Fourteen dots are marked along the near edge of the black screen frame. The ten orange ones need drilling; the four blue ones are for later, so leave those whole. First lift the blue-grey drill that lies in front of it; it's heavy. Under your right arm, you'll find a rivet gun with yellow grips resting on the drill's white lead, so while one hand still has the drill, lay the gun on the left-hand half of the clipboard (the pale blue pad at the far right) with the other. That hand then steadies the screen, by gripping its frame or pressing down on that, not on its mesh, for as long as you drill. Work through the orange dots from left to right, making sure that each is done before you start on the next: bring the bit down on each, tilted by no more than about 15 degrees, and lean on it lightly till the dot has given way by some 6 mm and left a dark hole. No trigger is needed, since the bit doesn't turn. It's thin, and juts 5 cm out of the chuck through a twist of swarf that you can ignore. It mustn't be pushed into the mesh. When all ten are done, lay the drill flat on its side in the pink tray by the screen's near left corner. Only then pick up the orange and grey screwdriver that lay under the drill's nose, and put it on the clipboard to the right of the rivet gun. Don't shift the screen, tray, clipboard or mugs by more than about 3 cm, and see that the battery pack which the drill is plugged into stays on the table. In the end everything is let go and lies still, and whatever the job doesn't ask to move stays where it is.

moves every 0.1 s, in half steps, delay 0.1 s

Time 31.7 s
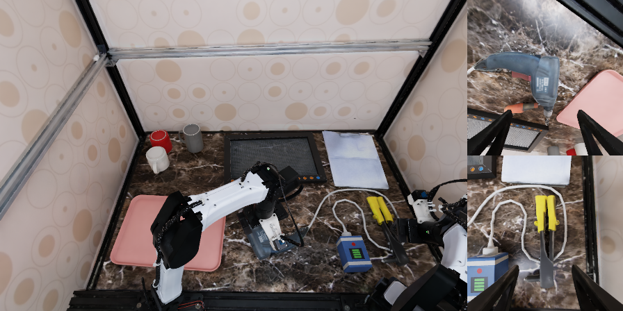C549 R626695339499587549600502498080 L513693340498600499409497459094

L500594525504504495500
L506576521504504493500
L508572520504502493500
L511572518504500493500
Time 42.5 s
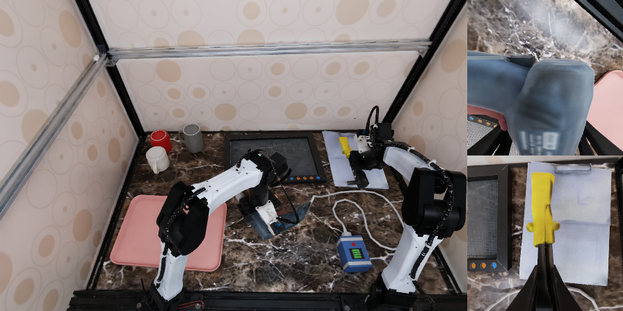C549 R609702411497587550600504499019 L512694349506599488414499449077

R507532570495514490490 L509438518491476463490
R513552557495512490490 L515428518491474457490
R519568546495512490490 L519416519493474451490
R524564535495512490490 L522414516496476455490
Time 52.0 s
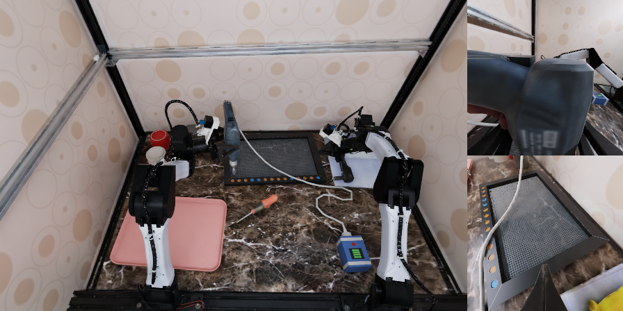C549 R581706429428562531542502591000 L494663408598496520519492402077

L497544497494498500490
L497544497494498500490
L497538497494498500490
L497534497494498500490
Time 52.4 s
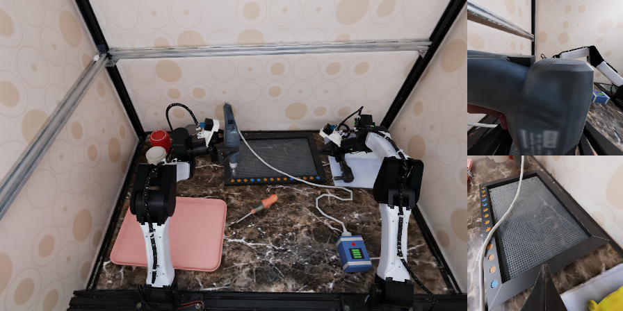C549 R581706429428562531542502591000 L494666408598496520519493402077

L497528495494498500490
L497526495494498500490
L497526497494498500490
L497526497494498500490
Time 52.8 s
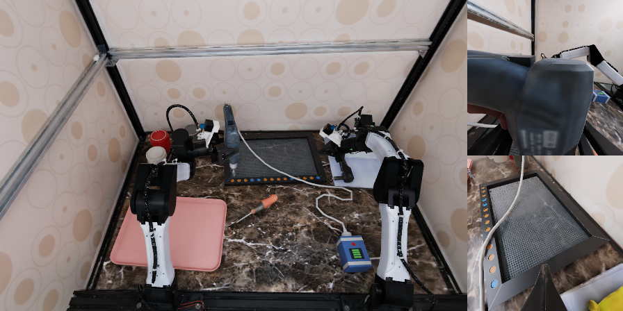C549 R581706429428562531542502591000 L494667407598496520519493402077

L497522497494498500490
L498516499
L499508502
hold
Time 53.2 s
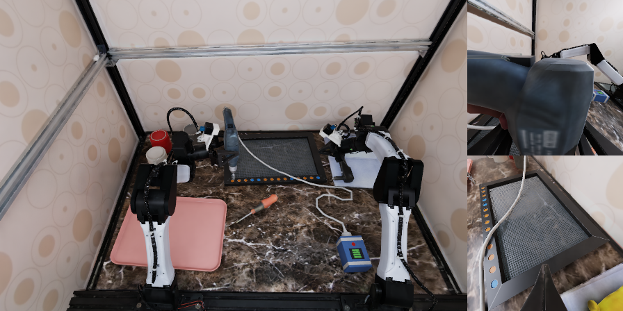C549 R581706429428562531542502591000 L494670407598496520520490402077

hold
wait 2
R500522500 L498498499504498499490
R499540502 L495498496509498499490
R499544502 L496500494511498499490
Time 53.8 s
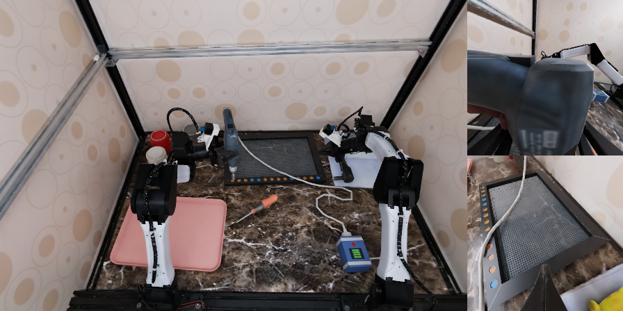C549 R581707428428562531542503591000 L494670407598496520520491402077

R499542504 L492502493513496500490
R500544506 L492502493513496500490
R501542504 L494502494511496499490
R501542504 L494502498511496499490
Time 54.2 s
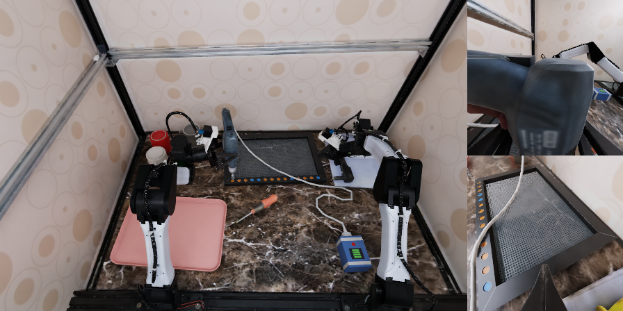C549 R581710428428562532542502591000 L493670405598495521521495402077

R501544503 L496502499511496499490
R500548500 L496504501509496499490
R500550500 L496510501506496500490
R501548498 L497512503
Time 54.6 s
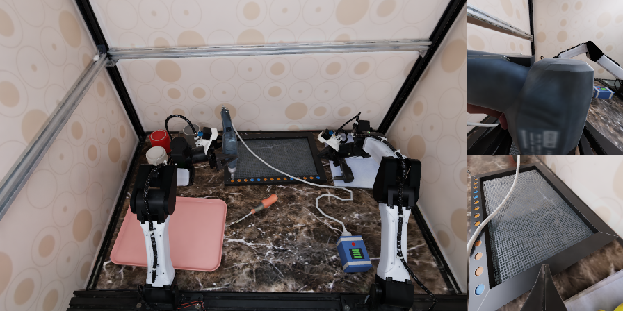C549 R581713429429562533542500591000 L493670405598494521521500402077

R500548500 L496512505
R499542497 L498510506
R498536499 L498508506
R499532497 L499506504
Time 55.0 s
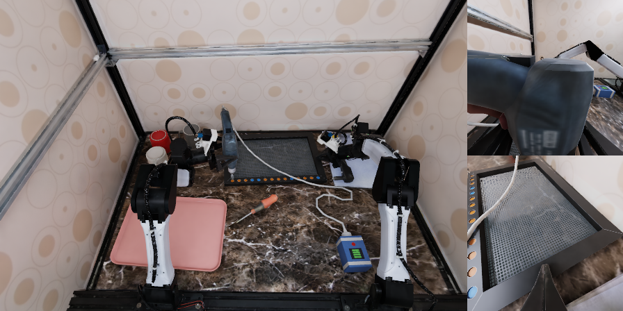C549 R581715429429562533542500591000 L492672405598494521521501402077

R501530498 L499504504
R501530498 L499504504
R499530497 L499502504
R499528496 L499502504
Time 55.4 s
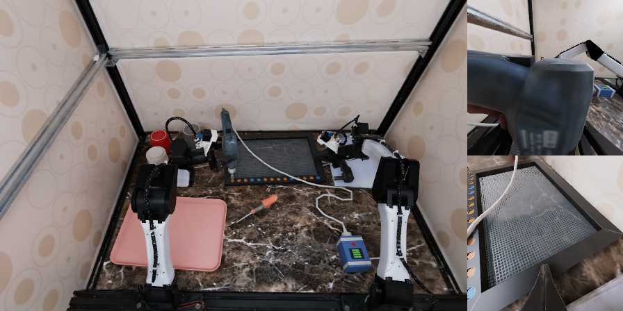C549 R581716429428562533542500591000 L492672405598494521521501402077

R501528496
R503528497494500498500
R506526496493500496500
R504526495493502496500
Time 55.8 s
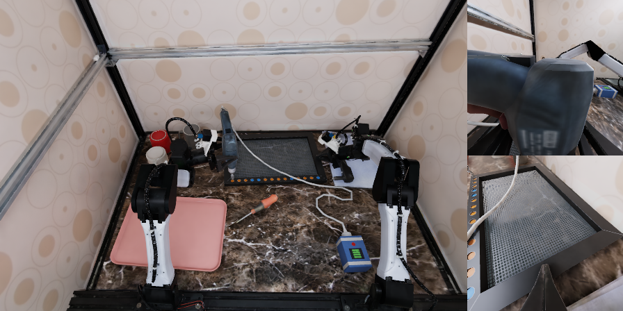C549 R581715429426559533541501591000 L492672405597494523523501403077

R504526493494502494500
R504526493494502494500
R504526493494502494500
R504524493494502494500
R504524493494502494500
R504524493494502494500
R504524493494502494500
R504524493494502494500
R504524493494502494500 L500510500498502499490
R504524493494502494500 L499518502496502501490
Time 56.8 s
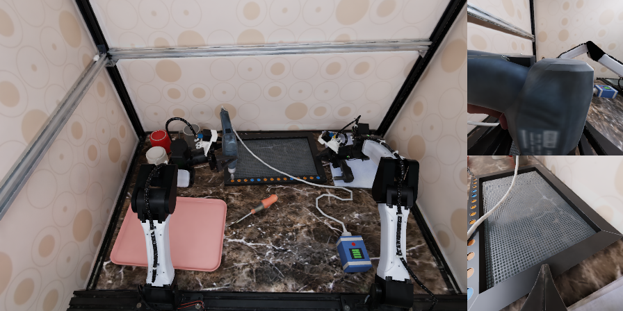C549 R581715430426559533541501591000 L492672405597494523523501403077

R504524493494502494500 L499522502494502500490
R504524493494502494500 L499522502492502499490
R504524493494502494500 L502518501494502500490
R502524492494502494500 L502524501492502499490
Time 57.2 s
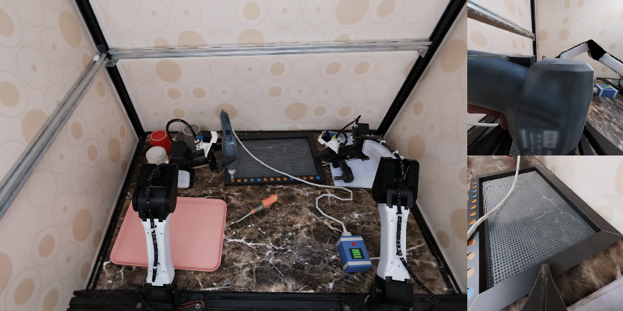C549 R581715430426559533541501591000 L492674406597494523523500403077

R504524493494502494500 L502528501491502501490
R504524493494502494500 L502530501489502501490
R504524493494502494500 L502530501491502501490
R504524493494502494500 L504530501491502501490
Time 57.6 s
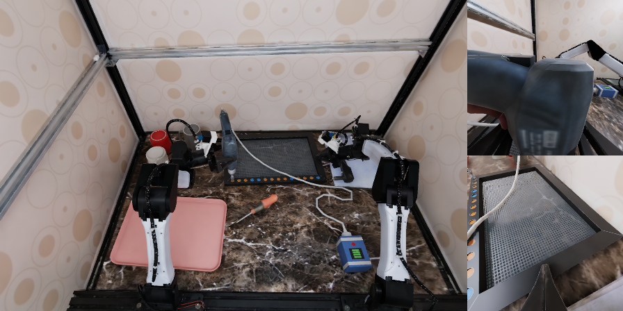C549 R581715430426559533541501591000 L492675406597493523523500403077

R504524493494502494500 L504530501491502501490
R504524493494502494500 L504530501491502501490
R504524493494502494500 L504530501491502501490
R504524493494502494500 L502528501491502501490
R504524493494502494500 L502524501491502501490
R504524493494502494500 L502520501491502501490
R502524492494502494500 L503516499491502501490
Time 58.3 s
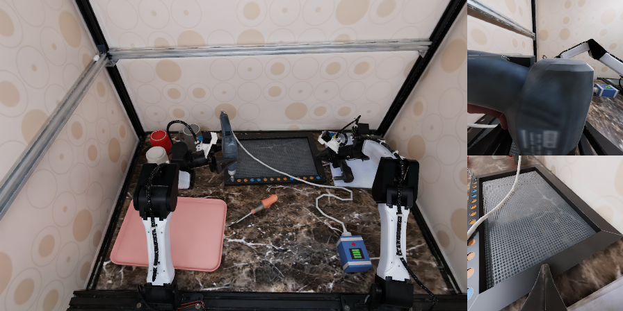C549 R581715430426559533541501591000 L492676406597494523523499403077

R504524493494502494500 L503514499493502502490
R504524493494502494500 L503514499493502502490
R504524493494502494500 L501514498493502502490
R504524493494502494500 L501514498494502500490
R504524493494502494500 L501512496
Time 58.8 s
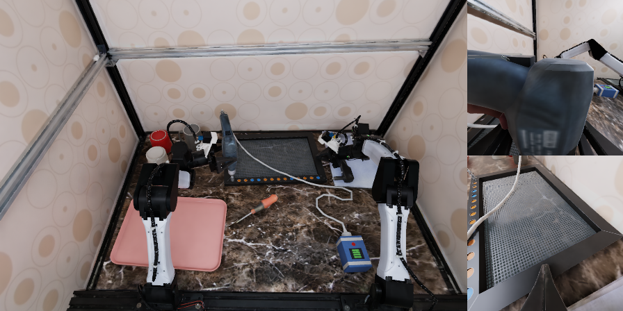C549 R581715430426559533541501591000 L492676406597494523523498403077

R504524493494502494500 L501512496
R504524493494502494500 L501512496
R504524493494502494500 L501512498
R504526493494502494500 L501512496
R504524493494502494500 L501512498
R504524493494502494500 L501512496
R504524493494502494500 L501512498
R504524493494502494500 L501510498
R504524493494502494500 L499510497
R504524493494502494500 L501510498
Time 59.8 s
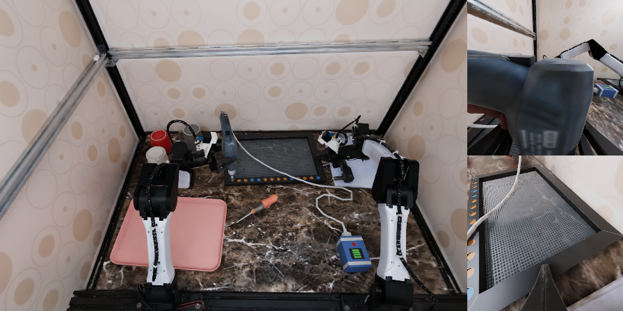C549 R581715430426559533541501591000 L492676406597494523523498403077

R504524493494502494500 L501510498
R504524493494502494500 L501510498
R504524493494502494500 L500510500
R504524493494502494500 L500510500
R504524493494502494500 L500508500
R504524493494502494500 L500508500
R504524493494502494500 L500508500
R504524493494502494500 L500508500
R504524493494502494500 L501484498504500501490
R504524493494502494500 L499460497511498499490
R504524493494502494500 L499462497511498499490
R504524493494502494500 L499462497511498499490
R504524493494502494500 L499464496511500499490
R504524493494502494500 L499464496511500499490
R504524493494502494500 L499464496511500499490
R504524493494502494500 L499464496510500501490
R504524493494502494500 L499466496510500501490
R504524493494502494500 L499466496510500501490
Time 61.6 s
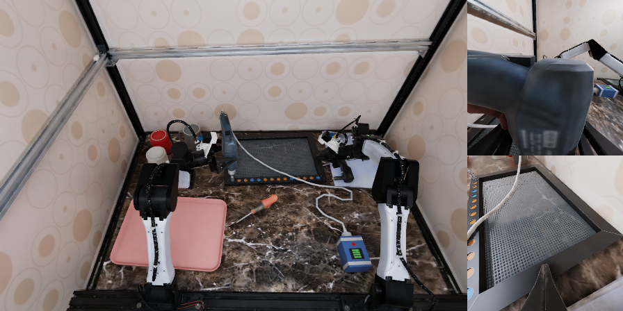C549 R581715430426559533541501591000 L492676406597494523523498403077

R504524493494502494500 L501466496511500499490
R504524493494502494500 L499468496509500499490
R504524493494502494500 L499468496509500499490
R504524493494502494500 L499468497509500499490
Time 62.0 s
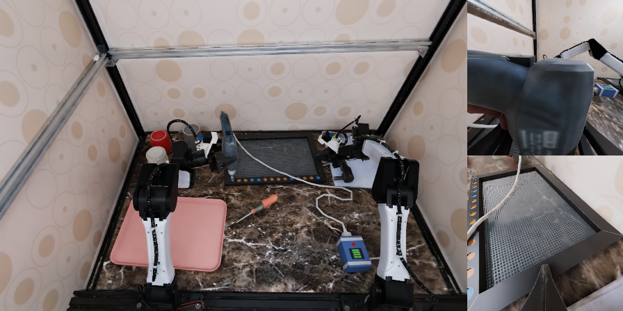C549 R581715430426559533541501591000 L492676406597494523523499403077

R504524493494502494500 L501470498509500499490
R504524493494502494500 L501470498509500499490
R504524493494502494500 L500470500509498499490
R504524493494502494500 L499472502509498499490
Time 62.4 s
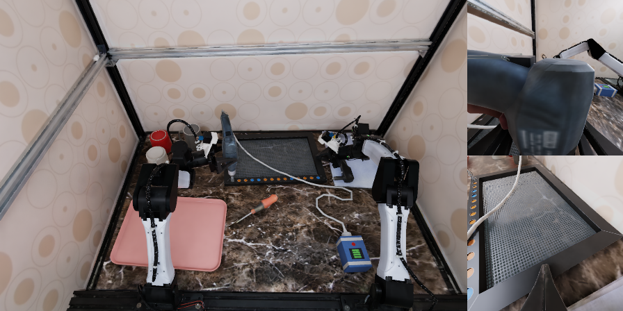C549 R581715430426559533541501591000 L492676405597495522522498403077

R504524493494502494500 L499472504511498497490
R504524493494502494500 L499474504511496497490
R504524493494502494500 L499476504511496497490
R504524493494502494500 L498478506511496499490
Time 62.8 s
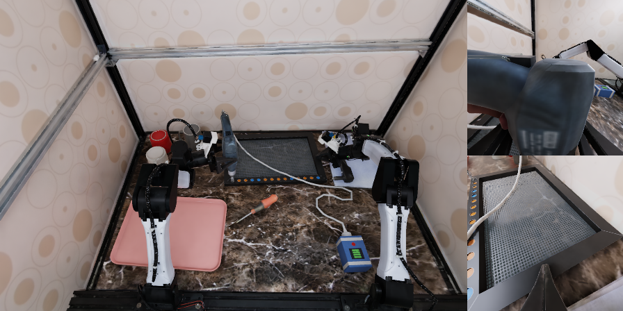C549 R581715430426559533541501591000 L492676405597495522522497402077

R504524493494502494500 L498482506511496499490
R504524493494502494500 L498488506509496499490
R504524493494502494500 L500494506506496500490
R504524493494502494500 L499498508
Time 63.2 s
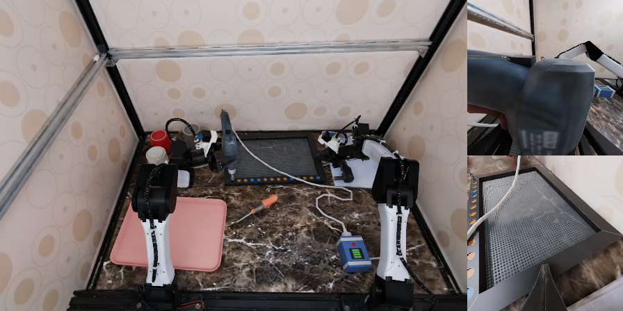C549 R581715430426559533541501591000 L492673405597493522522500402077

R504524493494502494500 L499500508
R504524493494502494500 L498500508
R504524493494502494500 L499500508
R504526493494502494500 L500500506
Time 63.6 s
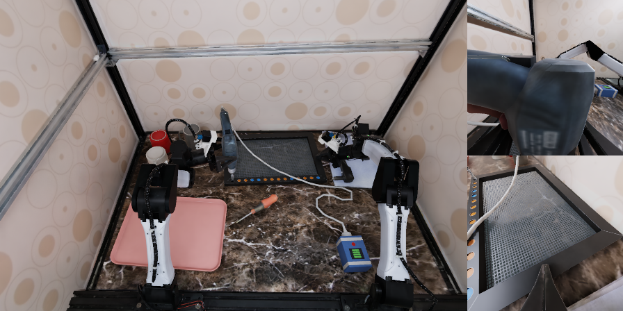C549 R581715430426559533541501591000 L492673405597493523523502403077

R504524493494502494500 L501500504
R504524493494502494500
R504524493494502494500
R504524493494502494500
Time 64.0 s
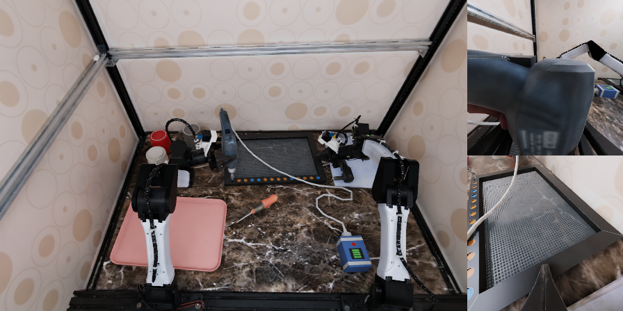C549 R581715430426559533541501591000 L492673406597493524524501403077

R504524493494502494500
R504524493494502494500
R504524493494502494500
R504524493494502494500 L512494495500504500490
R504524493494502494500 L521492494
R504524493494502494500 L525488493500506500490
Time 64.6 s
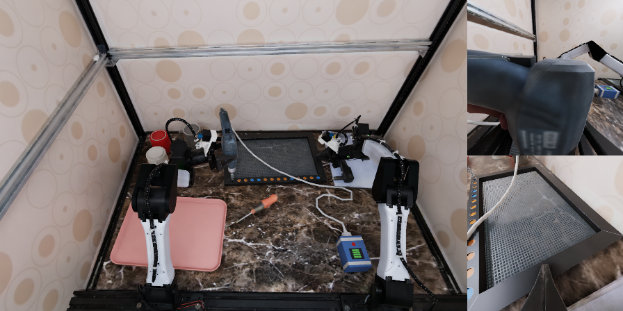C549 R581715430426559533541501591000 L492673406597493524524501403077

R504524493494502494500 L528488490
R504524493494502494500 L521490492
R504524493494502494500 L519498493
R504524493494502494500 L515504499
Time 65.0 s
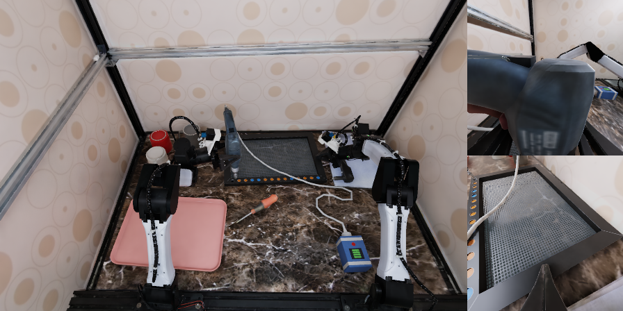C549 R581715430426559533541501591000 L495671405597493521521501402077

R504524493494502494500 L516508501
R504524493494502494500 L519512500499502497490
R504524493494502494500 L515512499
R504524493494502494500 L511512499
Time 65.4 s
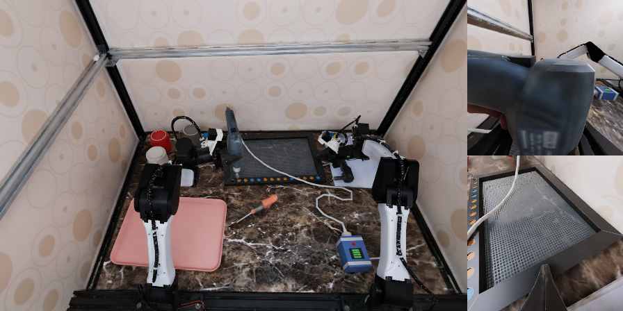C549 R581715430426559533541501591000 L497671405597493521521501402077

R504524493494502494500 L506514500
R504524493494502494500 L504516501
R504524493494502494500 L504516501
R504524493494502494500 L504516501
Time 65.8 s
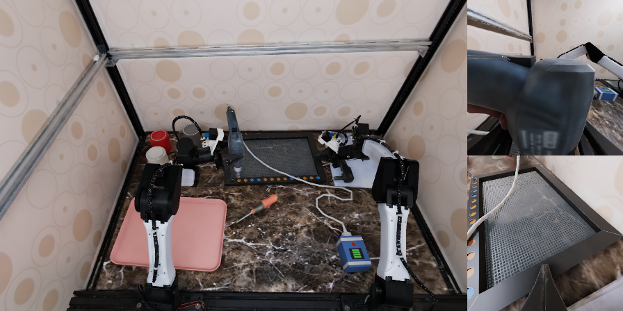C549 R581715430426559533541501591000 L498671405598493521521501402077

R504524493494502494500 L504516501
R504524493494502494500 L504518501
R504524493494502494500 L503522503
R504524493494502494500 L503522503
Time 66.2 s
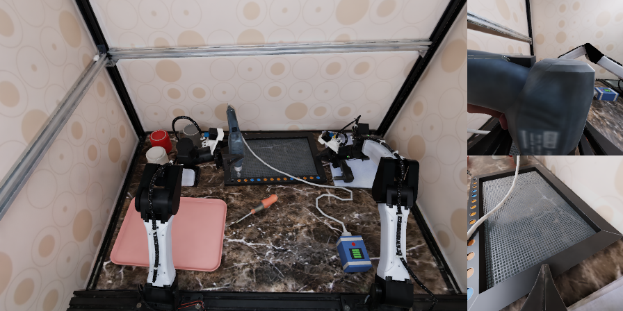C549 R581715430426559533541501591000 L498670405598492520521503402077

R504524493494502494500 L501518503
R504524493494502494500 L499508502
R504524493494502494500
R504524493494502494500
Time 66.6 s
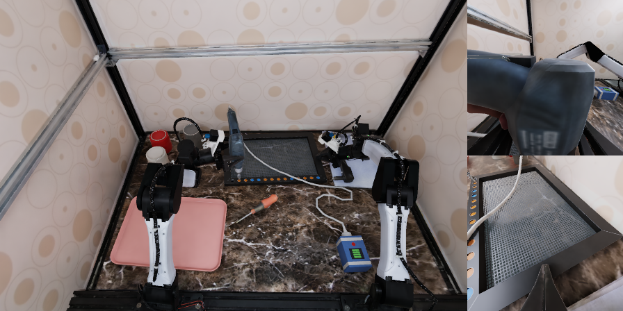C549 R581715430426559533541501591000 L498672405598492520520501402077

R504524493494502494500
R504524493494502494500 L499510502496500501490
R504524493494502494500 L499518502
R504524493494502494500 L501524503493500502490
R504524493494502494500 L501528503491500501490
R504524493494502494500 L501530503491500501490
R504524493494502494500 L501530503491500501490
